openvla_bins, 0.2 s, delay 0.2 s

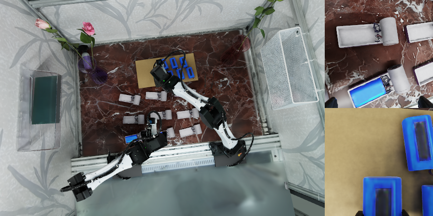R -11 -188 1102, -20 -33 92, 96 -27 11, 37. L -27 130 966, 26 -32 91, 96 2 -27, 85. Camera 1103, 0 -16 -99

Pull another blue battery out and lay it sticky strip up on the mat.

128 128 129 129 129 127 0 128 133 130 123 125 124 232
